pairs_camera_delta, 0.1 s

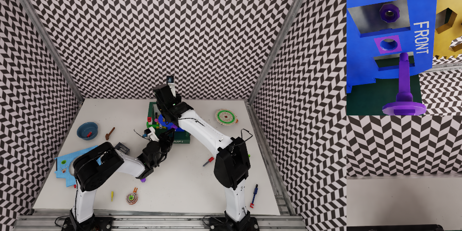R -14 -90 840, 2 -40 92, 100 4 -1, 42. L -3 78 875, 46 -67 59, 13 -61 -79, 9. Camera 870, 0 -64 -77

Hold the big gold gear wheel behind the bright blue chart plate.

R: position x=+0 y=+0 z=+0 grip=-42 | L: position x=+10 y=+9 z=+6 rotation rx=-1.7 ry=+0.3 rz=+2.8 grip=-9
